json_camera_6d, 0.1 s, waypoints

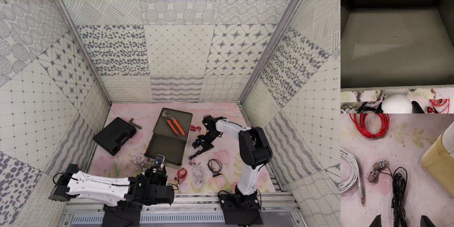R 175 234 864, -48 75 44, -52 -66 54, 42. L -45 271 689, 24 -27 93, 96 22 -18, 28. Camera 878, 0 -64 -77
{"right": {"position": [0.175, 0.234, 0.864], "rotation": [-0.701, -0.031, -0.712, -0.524, -0.655, 0.545], "gripper": 0.042}, "left": {"position": [-0.045, 0.271, 0.689], "rotation": [0.155, -0.938, -0.311, 0.959, 0.218, -0.179], "gripper": 0.028}}

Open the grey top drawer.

{"right": {"position": [0.176, 0.234, 0.865], "rotation": [-0.706, -0.030, -0.707, -0.518, -0.659, 0.545], "gripper": 0.041}, "left": {"position": [-0.053, 0.280, 0.679], "rotation": [0.159, -0.942, -0.294, 0.961, 0.216, -0.173], "gripper": 0.018}}
